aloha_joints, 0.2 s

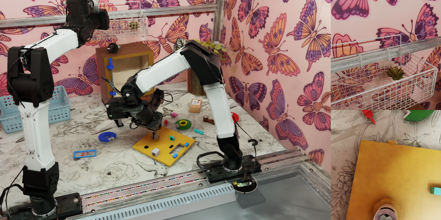R joints 63 108 74 -70 38 114, 224 -91 95, 45 -43 -78, -72 -69 -4, 40. L joints -30 102 102 3 1 1, 485 25 461, 86 -51 5, -51 -86 -1, 12. Camera -685 148 715, 82 -26 -51, -30 -95 0
[-0.526, 1.778, 1.776, 0.049, 0.015, 0.016, 0.13, 1.092, 1.882, 1.298, -1.216, 0.667, 1.995, 0.43]

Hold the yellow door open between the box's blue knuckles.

[-0.527, 1.804, 1.763, -0.006, 0.010, 0.010, 0.12, 1.092, 1.882, 1.298, -1.216, 0.667, 1.995, 0.43]
